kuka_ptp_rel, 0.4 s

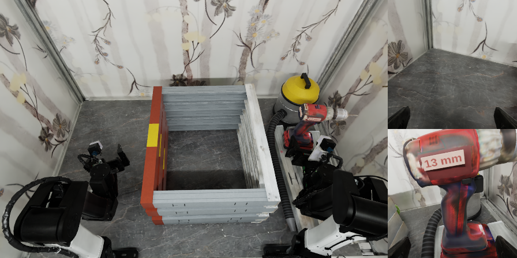R joints -19 94 10 83 -11 10, 356 -389 156, 99 -12 -2, -12 -98 -17, 95. L joints -2 93 11 70 -19 -9, 357 342 116, 94 27 -19, 29 -95 9, 95. Camera -81 20 876, 57 -1 -82, -2 -100 -1

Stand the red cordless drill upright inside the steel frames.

R: PTP_REL {A1 0.99, A2 7.31, A3 9.16, A4 -1.88, A5 1.04, A6 0.01}
